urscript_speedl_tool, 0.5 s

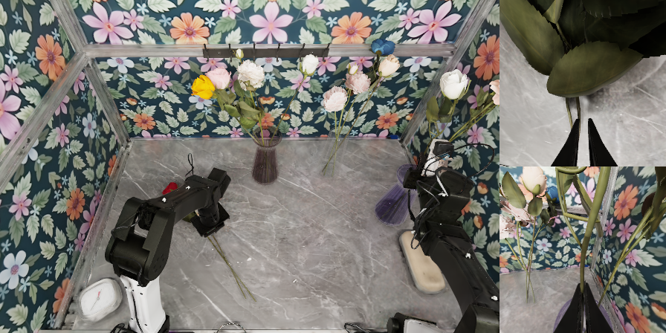R 458 591 515, 23 5 97, 97 -10 -22, 4. L -123 861 439, -1 100 3, 80 -1 60, 13. Camera 886, 0 77 63, 100 0 0

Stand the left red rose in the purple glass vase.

speedl(in_tool([-0.048, -0.005, 0.020, 0.03, -0.10, 0.01]), a=5) # right
rq_move(255) # right
speedl(in_tool([0.000, 0.000, 0.000, 0.00, 0.00, 0.00]), a=5) # left
rq_move(222) # left
